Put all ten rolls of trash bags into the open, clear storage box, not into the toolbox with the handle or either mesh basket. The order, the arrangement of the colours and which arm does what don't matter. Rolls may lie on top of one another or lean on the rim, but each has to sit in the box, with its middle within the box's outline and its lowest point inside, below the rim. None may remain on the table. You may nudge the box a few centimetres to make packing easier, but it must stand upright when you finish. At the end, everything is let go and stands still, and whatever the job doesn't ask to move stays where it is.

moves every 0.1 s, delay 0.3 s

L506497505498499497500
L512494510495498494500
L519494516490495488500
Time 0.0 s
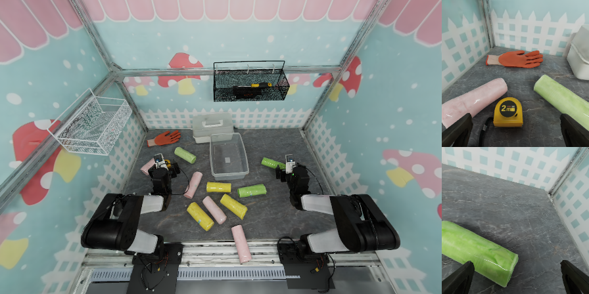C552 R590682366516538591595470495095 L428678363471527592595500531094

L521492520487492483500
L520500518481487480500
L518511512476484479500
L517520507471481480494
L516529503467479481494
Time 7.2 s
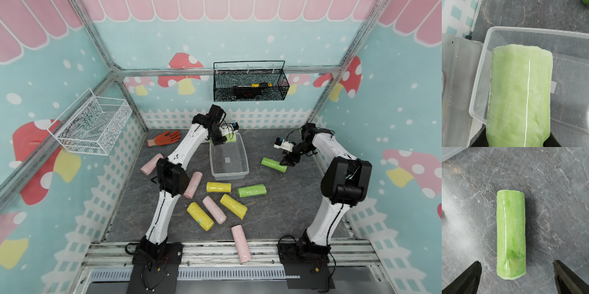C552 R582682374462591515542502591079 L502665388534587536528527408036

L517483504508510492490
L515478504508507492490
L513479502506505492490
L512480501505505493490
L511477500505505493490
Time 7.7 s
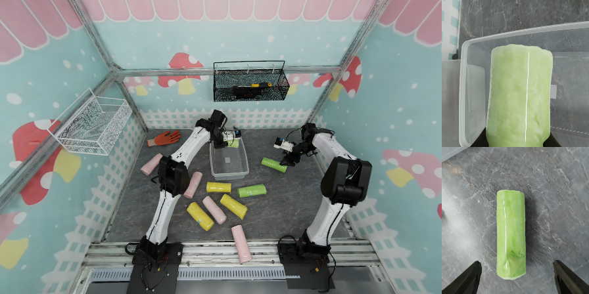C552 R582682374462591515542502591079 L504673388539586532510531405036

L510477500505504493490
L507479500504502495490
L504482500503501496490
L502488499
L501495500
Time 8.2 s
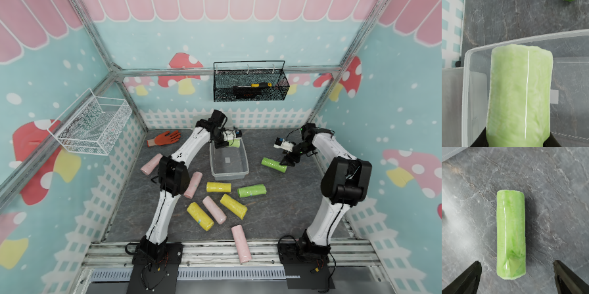C552 R582682374462591515542502591079 L506672388544584533508532406036

hold
hold
hold
R495511501 L497500510505499504490
R491523502500499499500 L494499519509499507490
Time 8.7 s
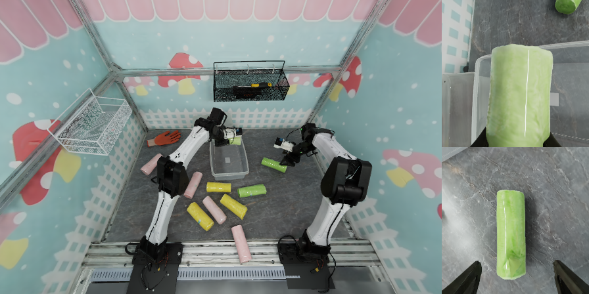C552 R582682374462591515542502591079 L507668388547582534508534406035

R485536501 L493506524511498508490
R482546500 L493521525509498508490
R481544501 L493545521504498508490
R484537504 L494558519500498507490
R489527504 L494564517499498506490
R491521503 L495564518499499504490
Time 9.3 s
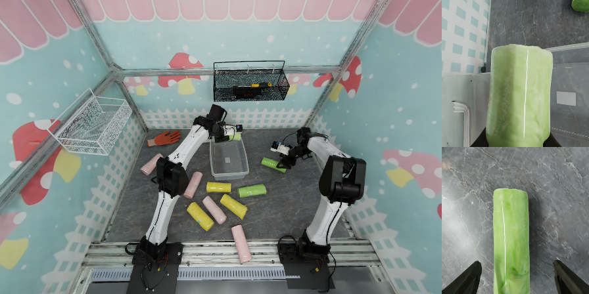C552 R579692374462591515542503590079 L507663394545578544508546411035

R493518501 L495565517499499504490
R494518499 L495565518499499503490
R496519497499499500460 L494564517499498503490
R496519495499499500460 L492562516498498503490
R496515494499498500460 L491555514498498503490
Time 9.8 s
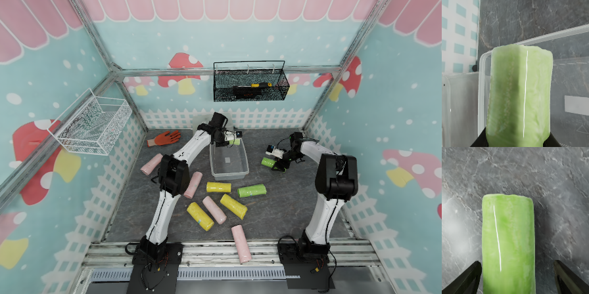C552 R576700376463591516543501590079 L507678397543579544505547412035

R496513494499498500460 L491549512498498503490
R496512494498498500463 L491540508498498503517
R496512493498498500463 L491535505497498503517
R496506493498498500463 L491532503497498503515
R496500493 L490533502496498503500
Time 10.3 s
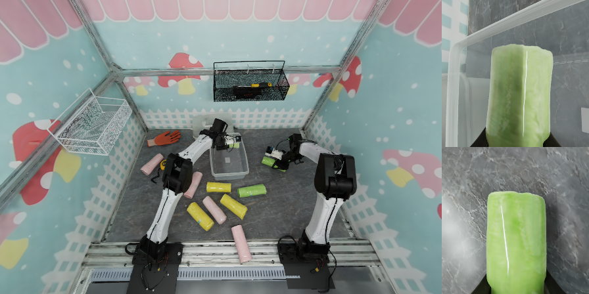C552 R576703376463591517543501590038 L508689401543578545505547412035

R496499493 L490523494495498504500
R496500494 L490513487495498504500
R496499495 L491498482495498504500
R496499495 L494476482497498503500
R496500495 L496454484
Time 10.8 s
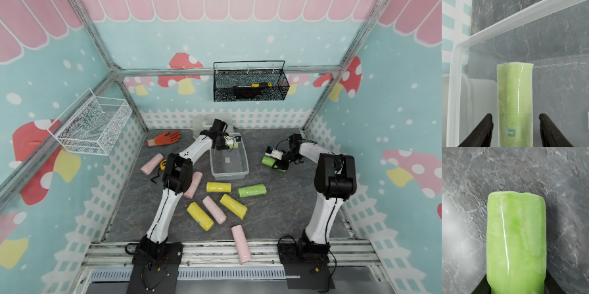C552 R576703376463591517543501590038 L508689402543577547506549413051

R496500495 L497447484
R496500495 L499447484
R496499495 L500449484
R496484495 L491449474497493500500
R496468495 L480449463493488499500
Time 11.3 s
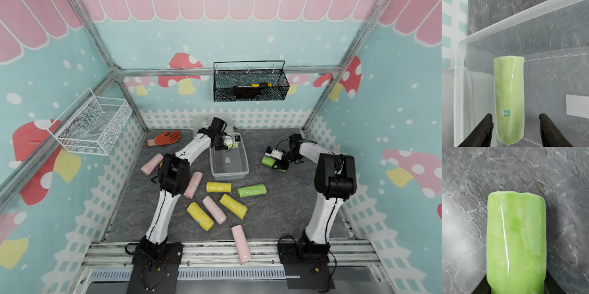C552 R576703376463591517543501590038 L506683397541580544505546411051

R491443495499498500490 L465457445489479497500
R487420498502496500490 L455466434486472494500
R475406501505492500490 L447488427482464493511
R464405497506489500490 L446502430482459491511
R448424489503485500490 L445517434482454490515
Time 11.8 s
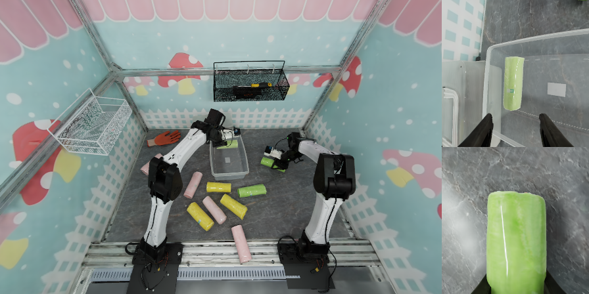C552 R573698374462592510541506591038 L501663384539581544515542410051

R438442482500483499490 L445525437482451490509
R431462480500482499490 L446526440485450490514
R428477483500482499490 L446526443487450490510
R430494487499484499490 L445529446490454491505
R432501492499485499490 L446532449491458492500
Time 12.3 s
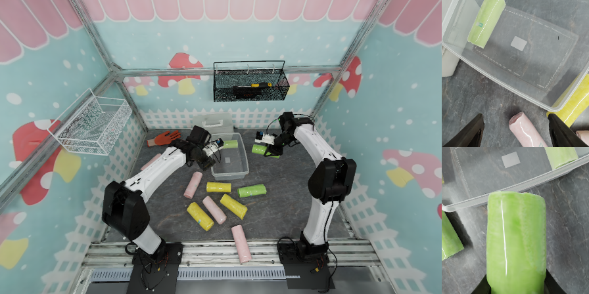C552 R552667374460591510522499598038 L483665353527588540559517421071

R440502496500489499490 L457533464494467495500
R447500498501492500490 L469533478496474497500
R459502500501496500490 L483522493498483499500
R467505501501498500490 L489512500499489500500
R480508504 L492503504501493501500
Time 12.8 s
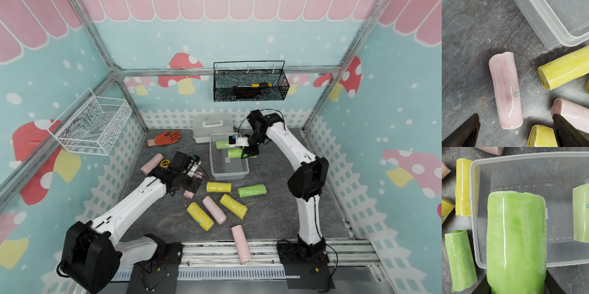C552 R521665367460592498494500600038 L466675331518591538589501455079

R488509506501502501490 L493502503501495502500
R495505508502503501490 L492503501500496502500
R499502510502503501490 L492504500500496503500
R500499510503503502490 L493504499499497503500
R499498510503503502490 L495504499499498502500
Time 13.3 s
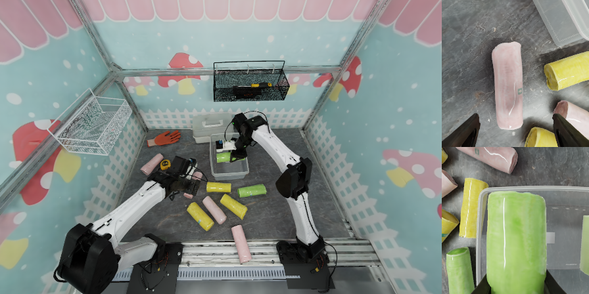C552 R509669364461592494487501599038 L465679331517591539593498463079

R499498510503503502490 L497503499
R500497510503503502490 L498503498
R500497509502503502490 L499502498
R500497506 L500502499
R500498503
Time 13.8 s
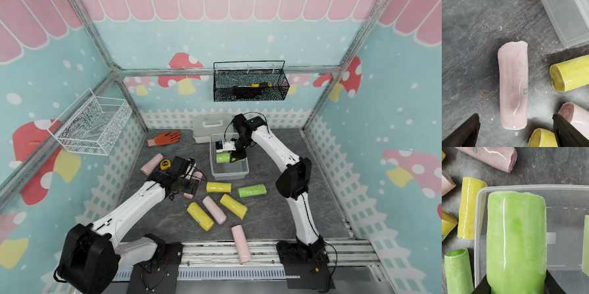C552 R509670364461592494488501599038 L463679331514591540594500466079

R500498502
R500498501
hold
hold
hold
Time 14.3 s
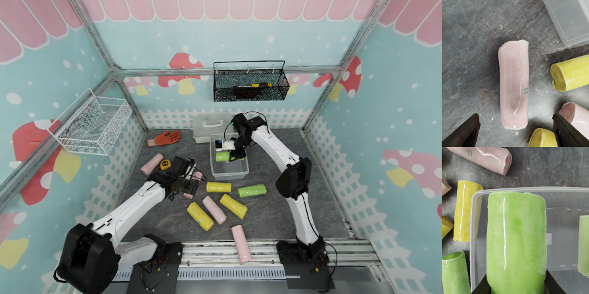C552 R508669366460592496489500599038 L463680331514591539594500466079

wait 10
R500513499497500500490 L501510505
R500526498494500499490 L503522510
R500541496490500499490 L504534516
R499552495487501499490 L506538521
R498559494485501499490 L507532524504500499500
R498560493484500499490 L509525525506501498500
R498556492485500500490 L508516522507501498500
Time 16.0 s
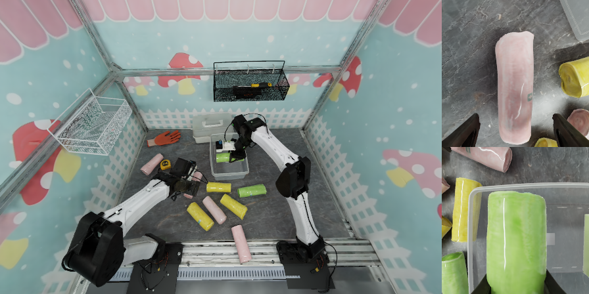C552 R508674366460592493490503599038 L463688332512593535594500467079

R499552490486500500490 L507512519506501498500
R499542489488500500490 L505509514506501498460
R499535490490500500490 L504509510505501498460
R499524491492499501517 L503506506503501499460
R500517492494499501517 L502505504502501499460
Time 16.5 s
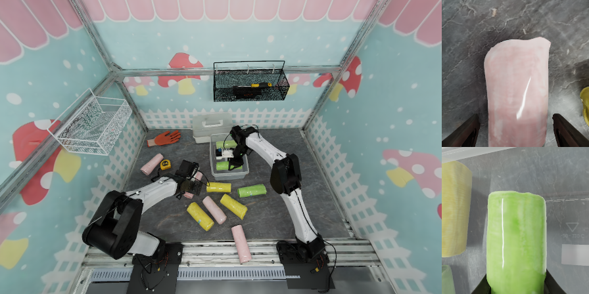C552 R508693364462590480491519598038 L465699338512593536595500468069

R501513492495500500515 L502504503502501500463
R501512493495500500500 L501503502501501500463
R501500495498499499500 L501501501501501500463
R501488499501499500500 L501499501
R501474502505499500500
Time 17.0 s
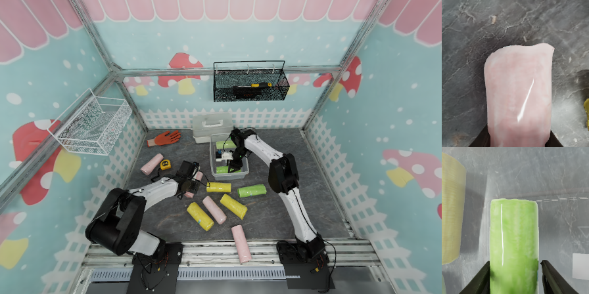C552 R508697364461589476491522597053 L465700339513591539595500468038

R501462505508500500500 L501500501
R502452505511500500500
R502442506514500499500 L501499501
R504439503514500499500 L501500500
R505441501513500498500
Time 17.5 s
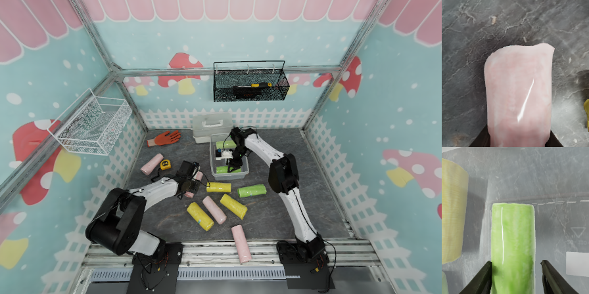C552 R507694365460589478491520598053 L465700340513591539595500468038

R515446480508506495500
R522448462504511493500 L501500500
R526458443503517492505 L501483500
R520465439505521494505 L501467500
R516486435506526495515 L503440502500502500490
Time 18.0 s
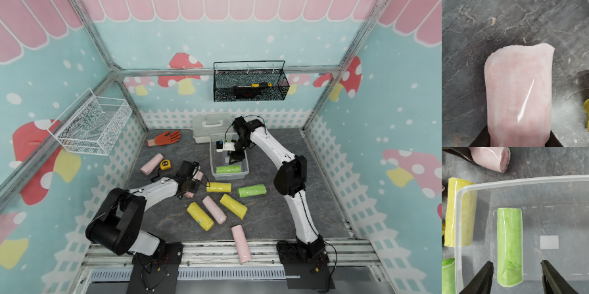C552 R510675365459591491494508600053 L465700340513591539595500468038

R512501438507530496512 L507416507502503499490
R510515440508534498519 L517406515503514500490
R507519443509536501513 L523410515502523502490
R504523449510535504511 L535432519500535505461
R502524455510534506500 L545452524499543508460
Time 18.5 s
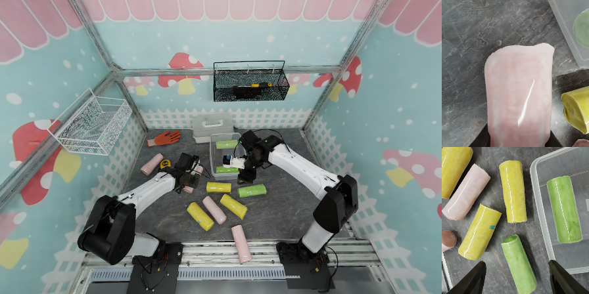C552 R519668334467594498518509598072 L467684343514590541594501466039

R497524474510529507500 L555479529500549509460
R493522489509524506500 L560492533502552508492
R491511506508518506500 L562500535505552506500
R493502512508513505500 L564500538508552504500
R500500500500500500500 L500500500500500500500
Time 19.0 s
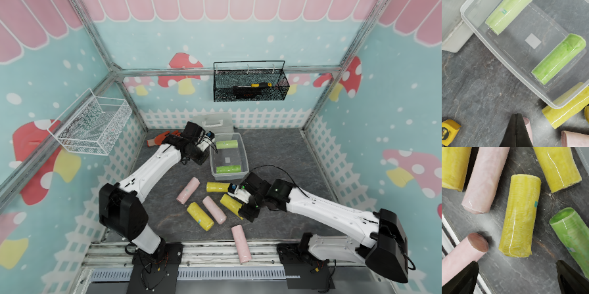C552 R523681307469594511546505589085 L481660359527588539571509430000

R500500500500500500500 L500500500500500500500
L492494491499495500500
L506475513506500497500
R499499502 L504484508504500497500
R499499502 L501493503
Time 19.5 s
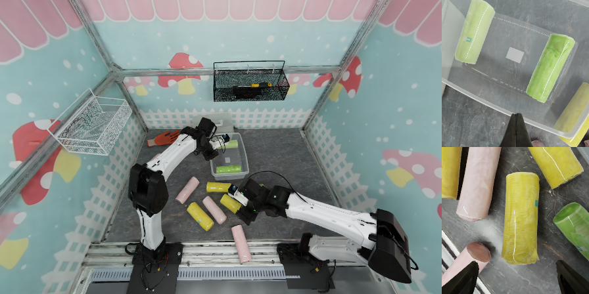C552 R522683307468594515555505584085 L491667366533590528545512411000

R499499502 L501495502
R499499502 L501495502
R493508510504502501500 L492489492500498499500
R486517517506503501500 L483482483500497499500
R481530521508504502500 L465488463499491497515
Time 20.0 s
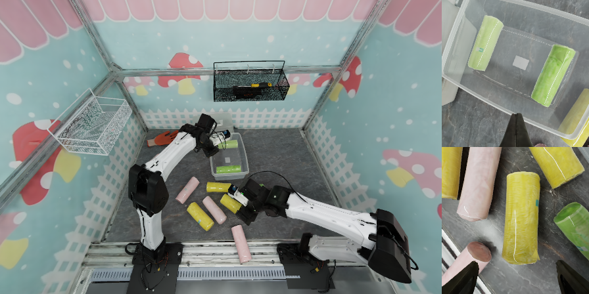C552 R522683307468594515554506584085 L492663368534588532545515412000

R481539521508505502500 L451493445499486495515
R482537517506504502500 L446502438500480492540
R482530517505503503500 L450507445502476490532
R484521515505502504500 L454517452502473489540
R488517511504502504500 L455525454501472489533
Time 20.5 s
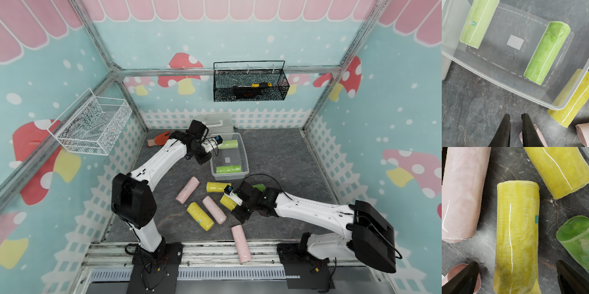C552 R518693311470593519556501583085 L481664356532590531552511415021

R493515507503502502460 L456527456502474490527
R497514505502502502460 L458525458503476490512
R500512503502502501460 L467518467503482492500
R502511501501502500460 L476514475503487493500
R504510500500502499460 L489507488503494495500
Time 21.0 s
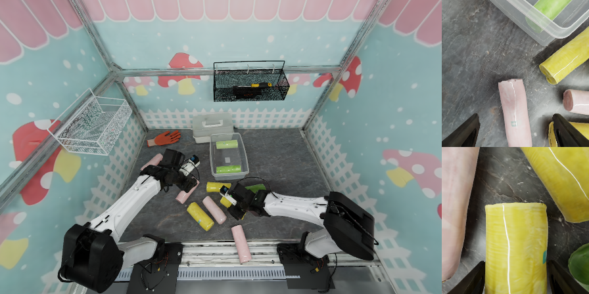C552 R513701315467592522557500582057 L461675332528588538576504435080

R504509500500502498461 L497504494502497496500
R505506499500502498461 L502500498501499497500
R505504499 L502499499
R505487500 L502500498
R505471500 L501500498
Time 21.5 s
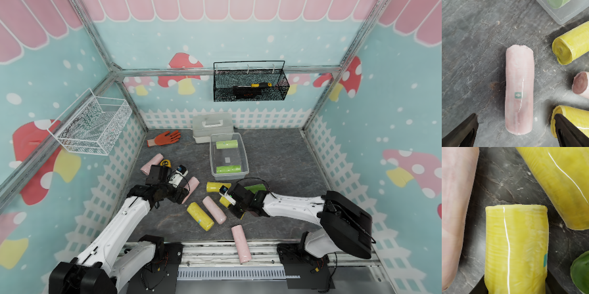C552 R512701316466591523557500582041 L453680325527586544584501446082

R504445508501499499490
R501422516504496500490
R499416531508490500490
R503423540509486498490
R506445552511481495490
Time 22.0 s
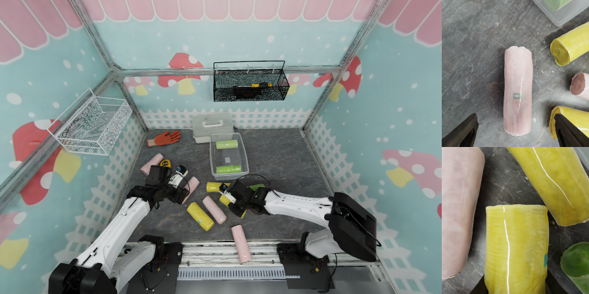C552 R511693317467591523557500582041 L454679324528585544584500446082

R505462559512476492490
R500483568514473491490
R496492573516470491490
R492494576519469492490
R489491579521469493490
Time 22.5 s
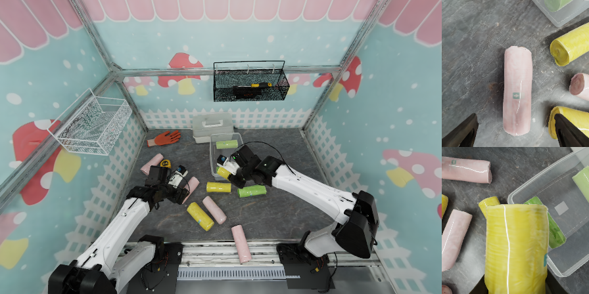C552 R509664341462586533545486588041 L454679324528585544585500447082

R487489579522470493490
R487489580523472494490
R489493572520476494490
R491498563517480494490
R492503550513484495490
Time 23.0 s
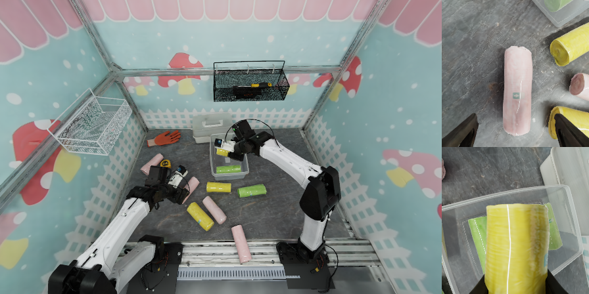C552 R507662374460583540515463592040 L454679324528585544585500447082

R493507539509487496490
R495511525505490497490
R497512517504492498490
R499509507502494499490
R498504504501496500490
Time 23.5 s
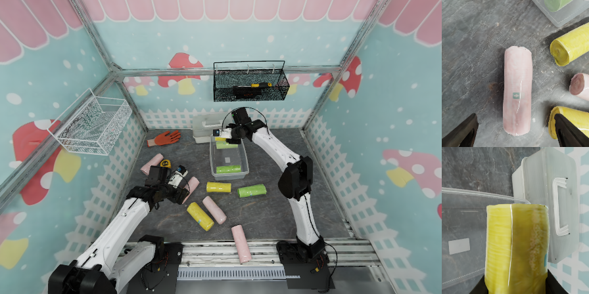C552 R504663398457577548495445584040 L454679324528585544585500447082

R498500503501497501490
R498500503501498502490
R498501502
R498501502
R499501503
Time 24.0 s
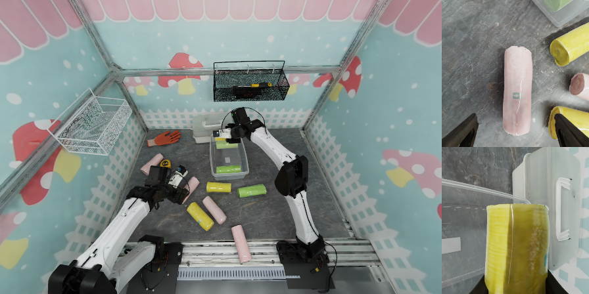C552 R504665401457577547490444582040 L454679324528585544585500447082

R499502502
R500502502
R499503501
R500504500
R500504500
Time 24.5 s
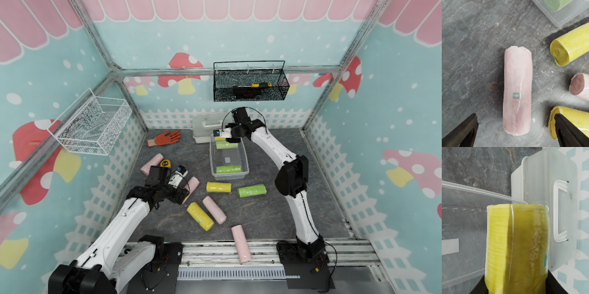C552 R503665401455576547490443582040 L454679324528585544585500447082

R500503499
hold
hold
hold
hold
